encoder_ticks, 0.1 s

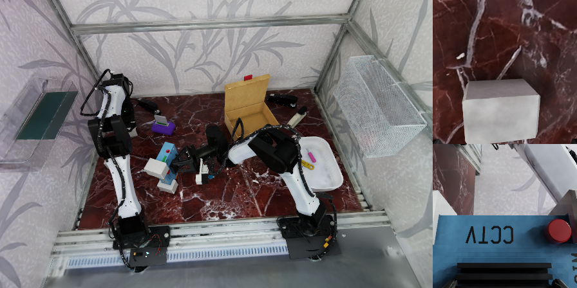R joints 47 129 68 52 -66 -100, 226 169 123, -39 92 -5, -6 3 100, 64. L joints 9 139 131 -72 -11 -94, 501 411 81, 13 21 -97, 96 21 18, 88. Camera -199 32 872, 57 -2 -82, -6 -100 -2
2578,3511,2823,2643,1300,916,64,2152,3633,3537,1226,1922,979,88

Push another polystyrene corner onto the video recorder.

2578,3511,2823,2643,1300,915,22,2152,3672,3589,1191,1926,985,88
